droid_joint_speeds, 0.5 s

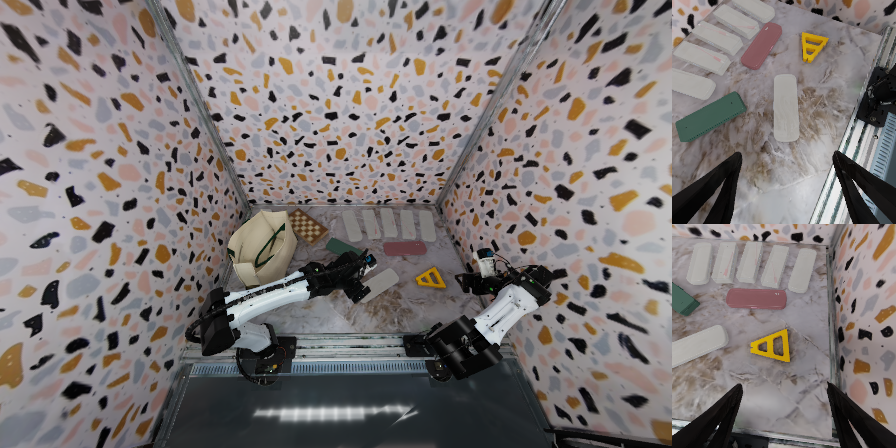R joints -60 60 58 -69 -37 -58, 187 -431 202, 66 6 -75, 9 -100 0, 88. L joints -62 79 66 -35 -1 -2, 178 -32 196, 33 -57 -75, -87 -50 0, 90. Camera -131 66 885, 64 -2 -77, -1 -100 1

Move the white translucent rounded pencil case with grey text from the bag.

[0.00, 0.00, 0.00, 0.00, 0.00, 0.00, 0.06, 0.00, 0.01, 0.00, 0.00, 0.01, 0.00, 0.04]
